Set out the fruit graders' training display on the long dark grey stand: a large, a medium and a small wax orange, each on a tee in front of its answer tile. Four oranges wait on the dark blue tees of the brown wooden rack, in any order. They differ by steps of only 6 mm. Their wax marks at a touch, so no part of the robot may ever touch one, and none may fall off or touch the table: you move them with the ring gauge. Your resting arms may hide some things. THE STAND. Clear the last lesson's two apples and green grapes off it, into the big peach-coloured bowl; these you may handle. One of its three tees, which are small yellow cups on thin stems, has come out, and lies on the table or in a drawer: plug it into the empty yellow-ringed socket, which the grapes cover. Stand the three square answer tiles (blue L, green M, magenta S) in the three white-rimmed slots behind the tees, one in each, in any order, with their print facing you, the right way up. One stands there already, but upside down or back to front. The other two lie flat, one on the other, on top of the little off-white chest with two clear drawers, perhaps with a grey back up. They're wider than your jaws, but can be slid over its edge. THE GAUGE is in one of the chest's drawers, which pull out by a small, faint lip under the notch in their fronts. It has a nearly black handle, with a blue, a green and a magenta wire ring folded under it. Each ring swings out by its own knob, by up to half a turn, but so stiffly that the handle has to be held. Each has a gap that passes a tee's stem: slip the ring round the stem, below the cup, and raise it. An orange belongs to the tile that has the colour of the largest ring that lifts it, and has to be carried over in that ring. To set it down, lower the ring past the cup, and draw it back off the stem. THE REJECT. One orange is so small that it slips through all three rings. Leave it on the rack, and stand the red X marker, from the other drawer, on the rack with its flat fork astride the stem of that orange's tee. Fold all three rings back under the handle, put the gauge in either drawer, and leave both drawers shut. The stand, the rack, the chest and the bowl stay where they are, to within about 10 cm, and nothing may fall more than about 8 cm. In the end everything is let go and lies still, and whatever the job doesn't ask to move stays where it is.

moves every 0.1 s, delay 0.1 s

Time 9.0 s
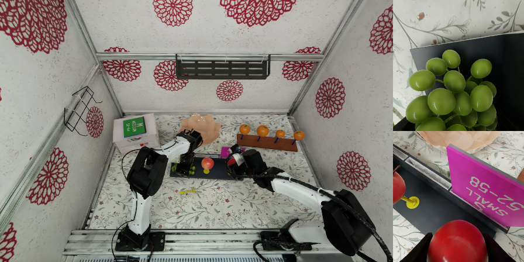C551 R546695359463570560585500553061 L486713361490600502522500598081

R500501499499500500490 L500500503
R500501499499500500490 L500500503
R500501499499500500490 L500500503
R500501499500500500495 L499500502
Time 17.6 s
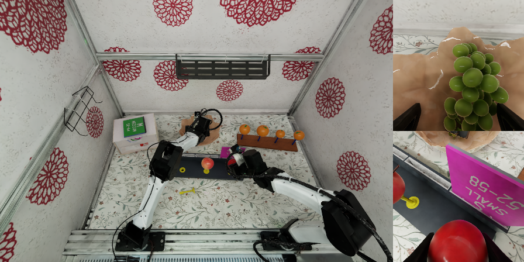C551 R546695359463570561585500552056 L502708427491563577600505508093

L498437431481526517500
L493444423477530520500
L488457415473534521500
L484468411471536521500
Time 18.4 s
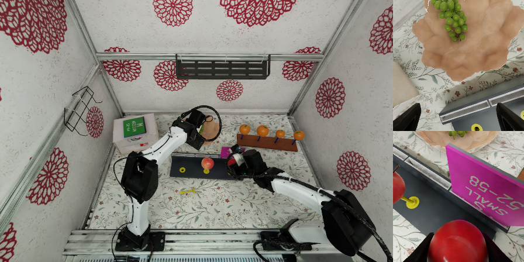C551 R546695359463570561585500552056 L494681386502588547582526449091

R500498500 L493487403477541510478
R500496500499500499490 L496496404477540510483
R501491497498500498490 L503512412477537512475
R501485494497500498490 L506524420478534514483
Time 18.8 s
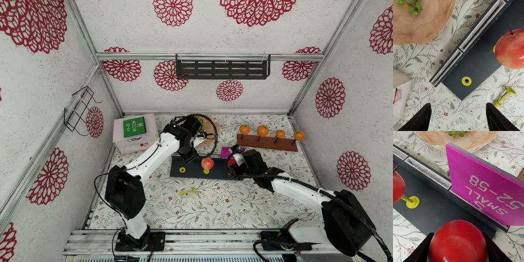C551 R547695358463571560585500552056 L491678360505596527555520419063

R502473488496500497490 L508539434480528515475
R501461484495501497490 L508548444482524515483
R493440489498501498490 L505551458485517512483
R486426495500501500490 L502553468488512510491
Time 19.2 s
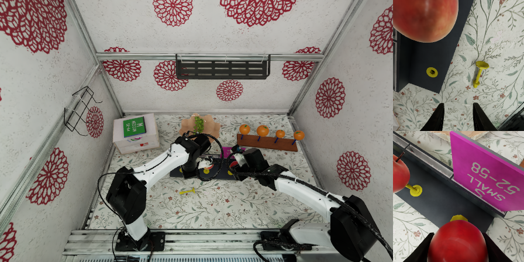C551 R548691353467578553585500553056 L494691341495600508527509404033

R478424511501500500490 L499542479493508506495
R474429523499500499490 L497531485496505503500
R469449543497501497490 L498519491498503501500
R467467555495502496490 L498512493498502501500
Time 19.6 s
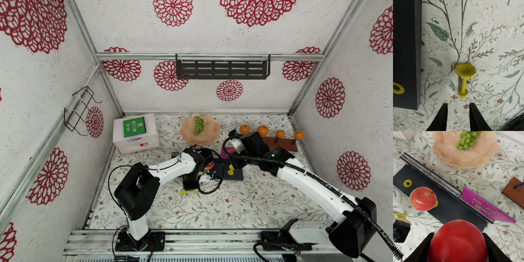C551 R541668358467578552584500554056 L492706334487599500520503402026

R467488563494502496490 L499506495498502501500
R468498567495501497490 L499503495498502501500
R471510570497501498490 L499500494498502501500
R473518570498501500490 L499500493497502501500
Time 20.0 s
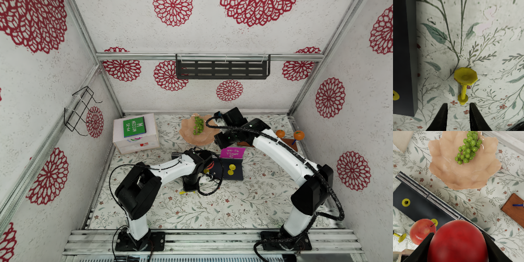C551 R530665375472584546585499553056 L492708334488599500519503402026

R473527570501500502490 L498499493497502502500
R473532570504499504490 L498499493497502502500
R473534568510499507490 L498499493497501502500
R472532568514499510490 L498499494498501502500
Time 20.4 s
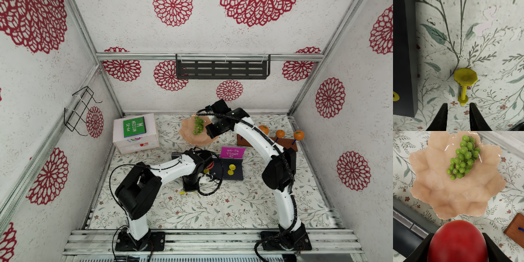C551 R523677396476587543586499551056 L492708334488599501519503402026

R473528560518499511490 L498499495
R473522557520498513490 L499499497
R479520543518499511490
R485522532515499509490
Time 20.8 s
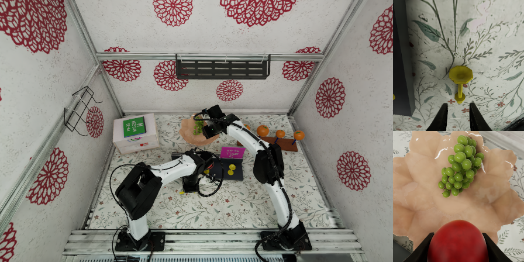C551 R519694409474585546587500550056 L492708332486599499518501402026

R490521523512499507490
R491516520510499506490
R491505520510499506490
R491499520509499506490
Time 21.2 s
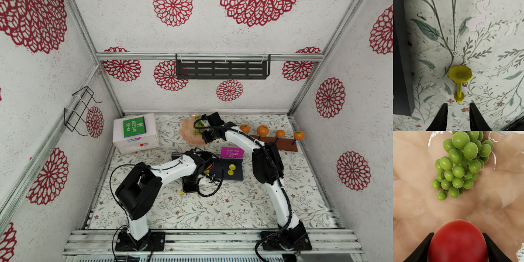C551 R518706411471582549586500550056 L492708332486599499518501402026

R492497518508499505490
R493497516507499504490
R494497515507499504490
R494497515507499504490
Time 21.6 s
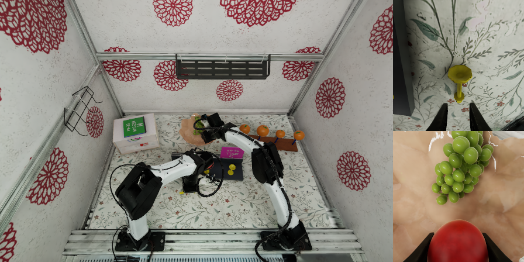C551 R517706412470581551586500550056 L492708332486599499518501402026

R494497514506499504520
R495495514506499504520
R495495513506499504514
R495494510505500503500
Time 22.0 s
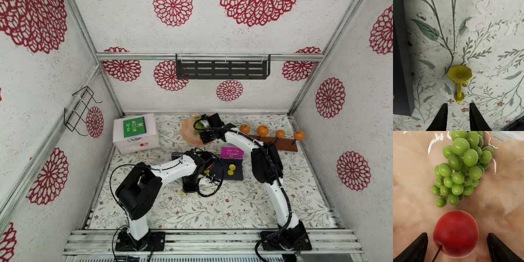C551 R517707414469579552586500551074 L492708332486599499518501402026

R496494507504500502500
R497497503
R498498501
hold
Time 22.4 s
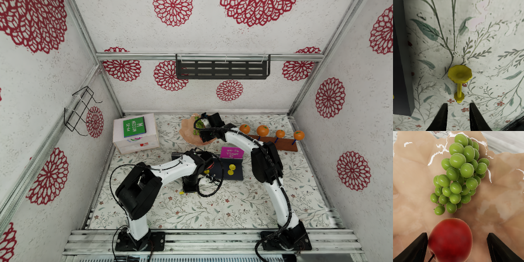C551 R516706416467576556586500551074 L492708332486599499518501402026

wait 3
R501497497 L500503501
R502493496 L500507501
R505485492498500499500 L498514501500501499500
R506478488 L497520501
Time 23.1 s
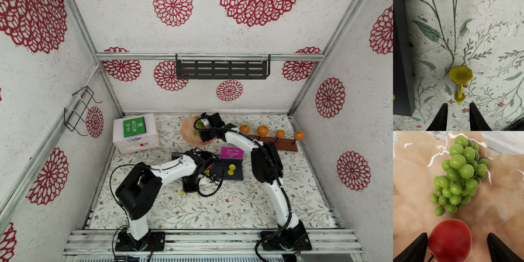C551 R516706416467576556586500551074 L492708332486599499518502402026

R506477488 L495520500
R506470488 L497518500
R505464489 L497516500
R505463489 L496515499
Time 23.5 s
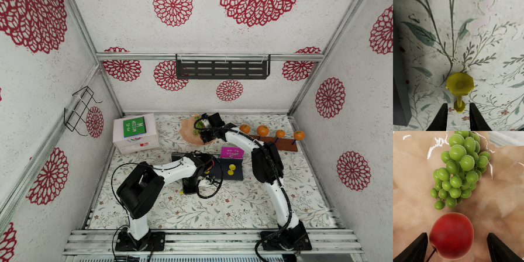C551 R517706414469579553586500551074 L492712332486599499517502401026

R504465490 L495514499
R505470490 L495512499
R505473490 L495511499
R504473490 L495510499
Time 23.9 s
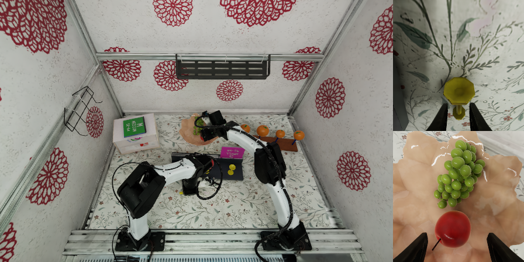C551 R517701413468578554586500551074 L491715332487599500516502401026

R504472491501499501500 L495510499
R503472492 L495509499
R502473493502499502500 L495508499
R502475494 L495507499
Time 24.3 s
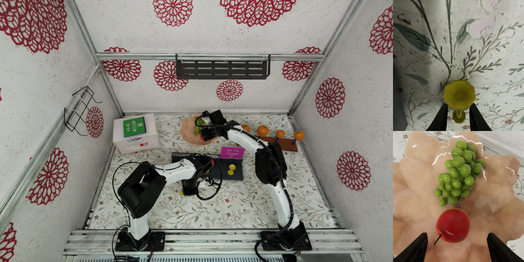C551 R518699413469578554586500551074 L492716332487599500516502401026

R503478494 L494507499
R503479494 L495506499
R503479494 L496503499
R502480496
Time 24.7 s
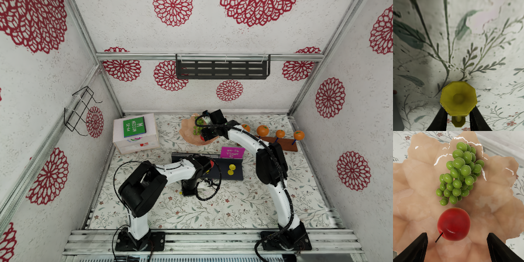C551 R518698412468578553586500551074 L490717332486599499516501401026

R501486498
R501496498
R502504499 L500500500500500500494
R502507499 L500500500500500500494
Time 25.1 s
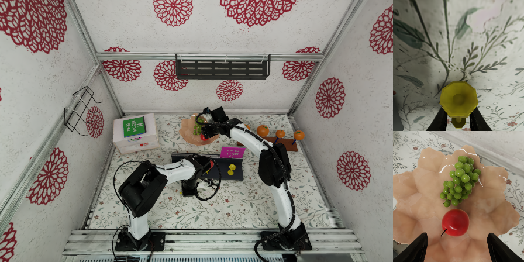C551 R518691411466576556586500552074 L490718332486599499516501401026

R501505500 L500500500500500500488
R501504501 L500500500500500500488
R501503501 L500500500500500500490
R501503501 L500500500500500500494
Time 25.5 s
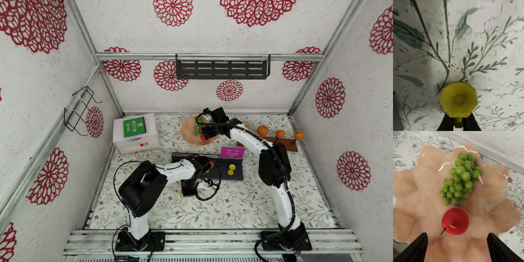C551 R518692411467577555586500552074 L490718332486599499516501401009

R500503501 L500500500500500500495
R500503501 L500500500500500500495
R500503500 L500500500500500500495
R500503500 L500500500500500500504
R500503500
R499502501
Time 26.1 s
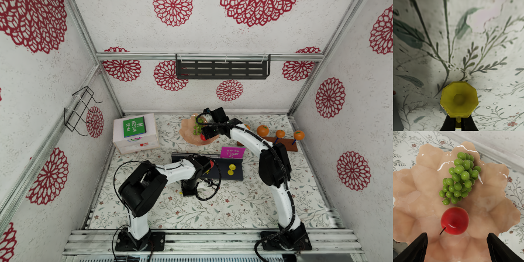C551 R518692411467577555586500552074 L490718332486599499516501401006

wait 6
R500499496499498499500 L500497500500500500490
R502496491498496498500 L500495500
R504491479495490496500 L501490500499500499494
R506486469493486495500 L502484499499501497494
R508474457491481495500 L507477502499502488494
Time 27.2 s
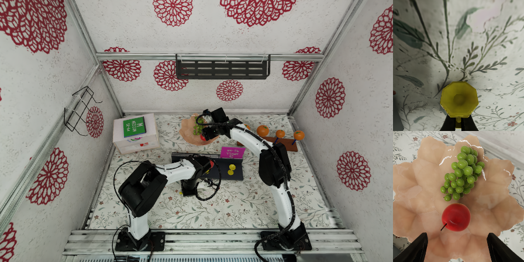C551 R519694409467579552584500554074 L490718332486599499516501401006

R510461450490477496500 L513469507500504479494
R511449443490474499500 L516461513503505467494
R510444439490471500500 L517460515505506459494
R507446437493469501500 L516460517507507452494
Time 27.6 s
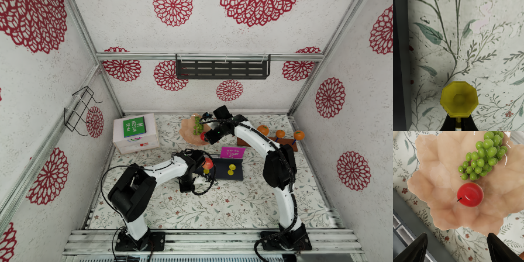C551 R521688396462586534570503571074 L490711334505600498516498401006

R504451435495467500500 L517459520509509448494
R501463436498467499500 L517457525511510445494
R499472440500467498500 L518454529514510444494
R496484444503469497506 L515455533516510444494
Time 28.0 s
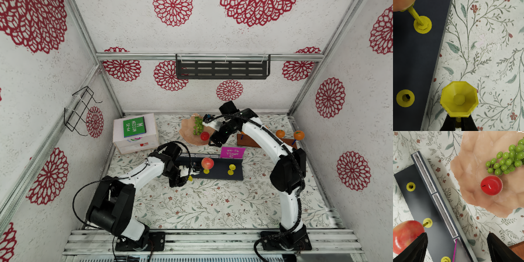C551 R523676382455587519548506588074 L489702340548588503516495401006

R493496444503470496506 L511456535518510444494
R492507446503473495507 L506465536517508448494
R493511452503477495500 L502475535514507453494
R494511462503483497500 L500483530512506462494
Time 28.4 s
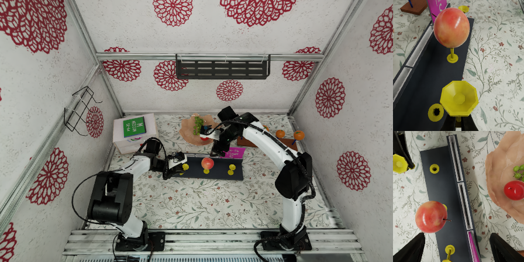C551 R522678368457590508523502597082 L487697352582556511515497401006

R495508473504488499500 L498487527511505469494
R495504483504493501500 L499489520510505478494
R495502489504495501500 L500491517509504484494
R494499492504497501500 L503491512509503489494
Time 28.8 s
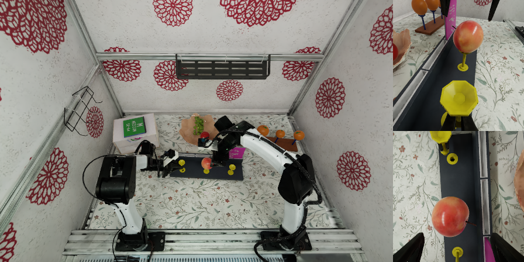C551 R520685360459591502511503599083 L485700358594533512514495401006

R494499493503497501500 L504493509508503492494
R495499492502498501500 L503495505506503494494
R497500492 L503498502503502494494
R498499492 L503497502503502495494
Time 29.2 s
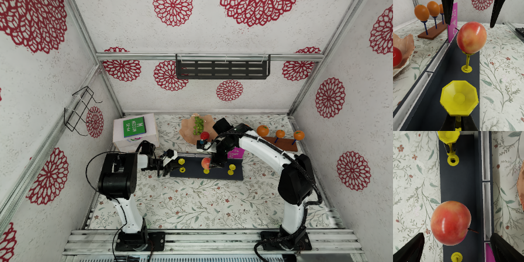C551 R519687360458591503510501600083 L485701360595529512513498401006

R499497492 L503494502503502495494
R498494493 L503492501502502495494
R499493492 L503492500501502495494
R500493492 L503492500501502495494
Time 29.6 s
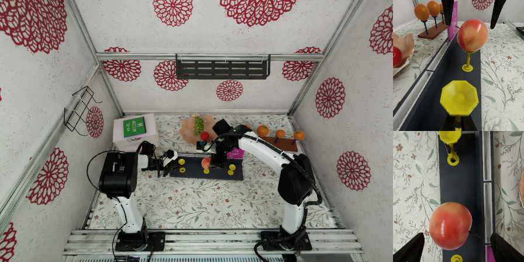C551 R519688360458591503510501600083 L485702361595529512513499401006

R500493492 L503492500501502495494
R500493493 L502493500501502496494
R501494495 L502495501501501497494
R502497497 L501496502
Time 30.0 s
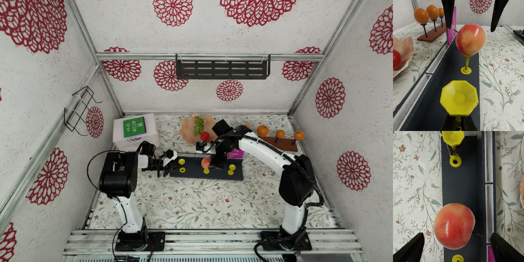C551 R518687359457590504509500600083 L485701360596526511512499401006

R502500498 L500497502
R502502499 L500499502
R501502499
R501502499
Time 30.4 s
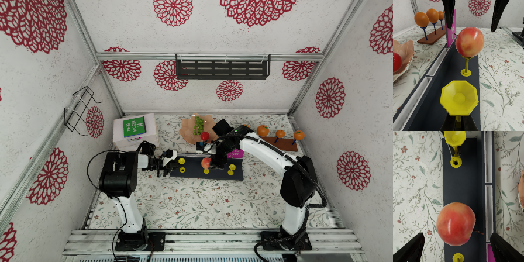C551 R518686358457590504508499600083 L486700360596524511511500401006

hold
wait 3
R498504501 L500502500500500500505
R497506501 L500504500
R494512502 L500507501
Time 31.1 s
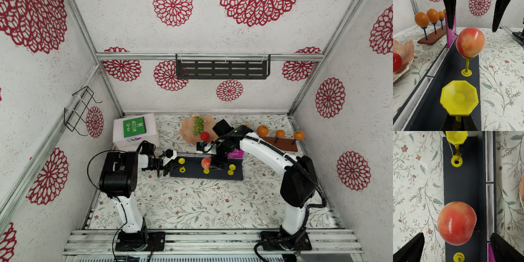C551 R518686358457590504508500600083 L486700361596524511511500401007

R492517503 L500508500
R491517504 L500507500
R491518505 L500506499
R491519505 L500506499
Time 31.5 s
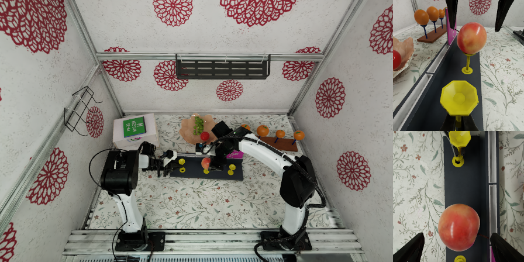C551 R518688357458590504508500600083 L486702361596524511511499401007

R492519505 L500506498
R492518505 L500506498
R493516505 L500505497
R493516504 L500505497
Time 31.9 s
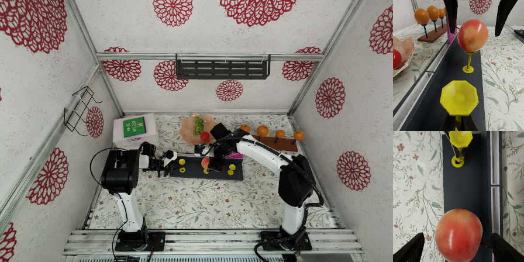C551 R516691358458590504509500600083 L486703362596524511511500401007

R494517503 L500505497
R495515502 L500505496
R496513503 L500504496
R496511504 L500503496
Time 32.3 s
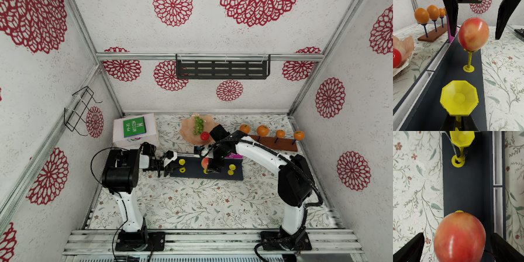C551 R516693357457590504509500600083 L486704362596524511511500401007

R496510504 L500503496
R496510503 L500503496
R496510503 L500503496
R497509502499500499495 L500503496
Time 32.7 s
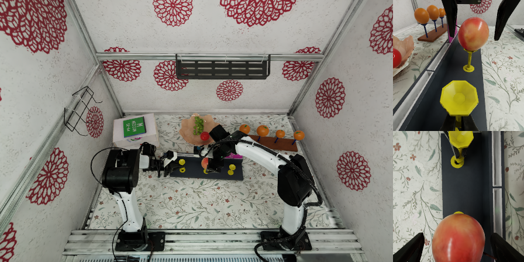C551 R515694358457590504509500600083 L486704362596524511511500401007

R498505502499500499495 L500502497
R499501501500500500490
R499497501500500500490
R499496501501500501490
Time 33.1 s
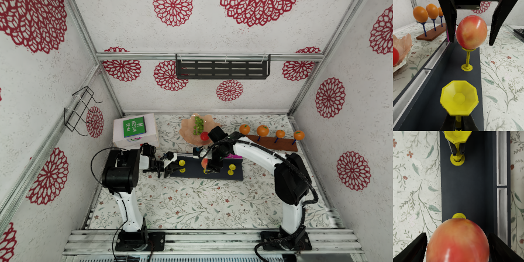C551 R515697358458591503509501600074 L486704361596524511511499401007

R499496501501500500490
R499496501501500500490
R499496501501500501490
R499496501500500501490
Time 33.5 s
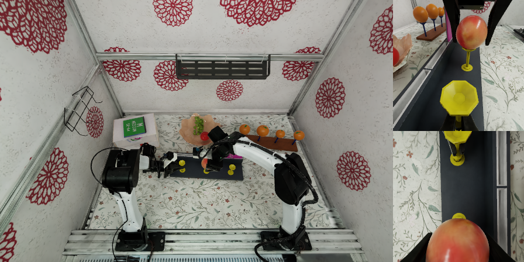C551 R515697358459591503509501600060 L486704361596524511511499401007

R500496501500500501490
R500496501500500501490
R500498500500500500490
R501499500500500500495
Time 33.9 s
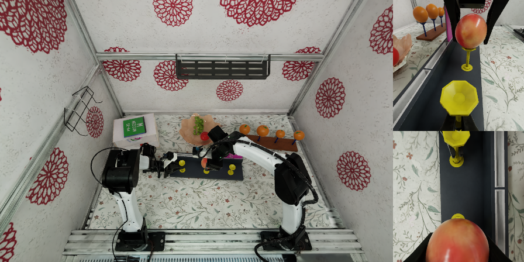C551 R515696358458591504509500600056 L486704361596524511511499401007

R501499499500500500495
R501499499500500500495
R501499499500500500505
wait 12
R501498499500500500490 L500500501500500501490
R501496499 L500501500
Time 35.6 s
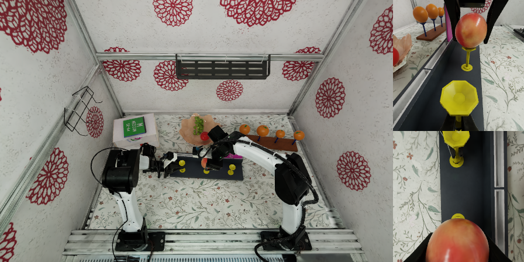C551 R515695358458591504509500600056 L486704361596524511511500401007

R501492499 L499502500
R501488499 L499503501
R502484502499502499490 L499505501
R502480505499504499490 L499507501
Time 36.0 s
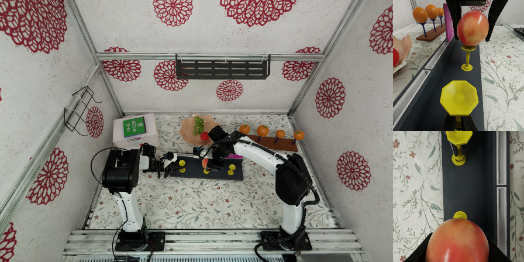C551 R515695357459591502509501600055 L486705361596524511511501401007

R504480514499511497490 L500509501
R506483521498518494490 L500510501
R509486529498524493490 L500511501
R511493535497527492490 L501513500
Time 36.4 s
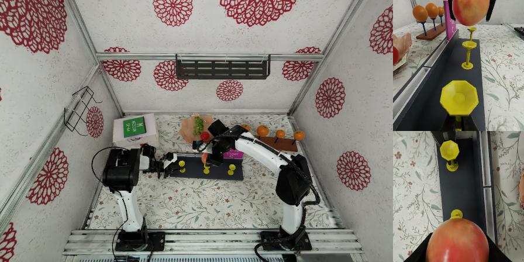C551 R515685361460591507517500598055 L485706361597524511511500401006

R513501538496529491490 L501513500
R513504539496530491490 L501514500
R511503542498530494490 L501510501
R510501544501530497490 L502506501
